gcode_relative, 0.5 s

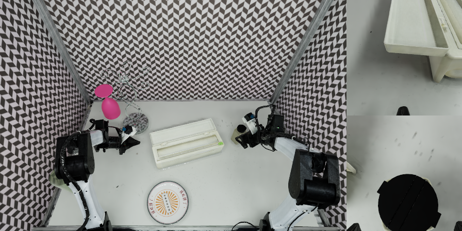R 424 -308 90, 60 34 -73, 50 -87 -1, 90. L 401 222 65, 24 -86 -45, -96 -28 2, 0. Camera -103 34 888, 64 1 -77, 0 -100 -1

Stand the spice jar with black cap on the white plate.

T1 G91 G1 X10.7 Y6.2 Z-13.0 A0.3 B-0.1 C-0.1 S89.8
